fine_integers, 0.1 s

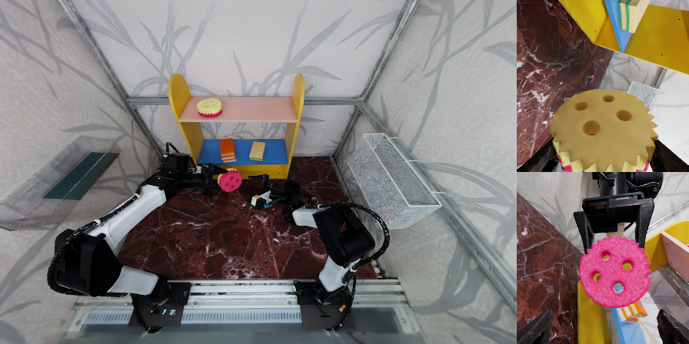R 348 -19 211, 29 96 5, 53 -20 83, 95. L 371 88 240, 35 -82 -45, 42 -29 86, 77. Camera -50 -59 799, 64 0 -77, 0 -100 0
34816,-1871,21122,-8712,-18313,-21020,9521,37130,8757,23975,19183,6777,789,7688

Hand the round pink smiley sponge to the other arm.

32088,-5637,22136,-8749,-18325,-21487,9620,40420,11210,29917,20134,4341,5610,6446
